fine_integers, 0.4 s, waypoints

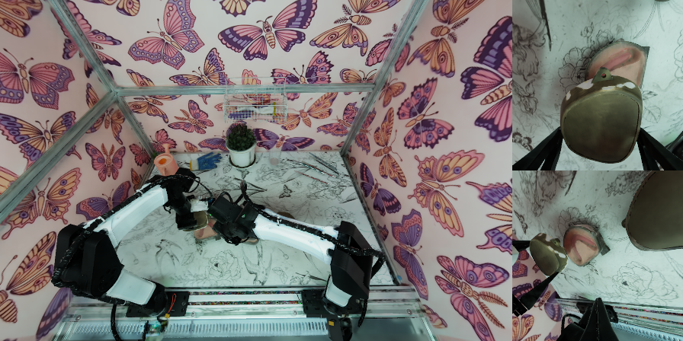R 203 76 139, 20 43 -88, -46 -75 -47, 0. L 277 216 102, 2 -7 -100, -97 -26 0, 82. Camera -49 -48 798, 64 0 -77, -1 -100 -1
20320,7570,13935,-25569,7059,-1042,0,27727,21616,10178,24557,-18897,902,8179

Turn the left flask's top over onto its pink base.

20320,7570,13935,-25569,7059,-1042,0,26632,18448,8067,24536,-18797,1012,5994
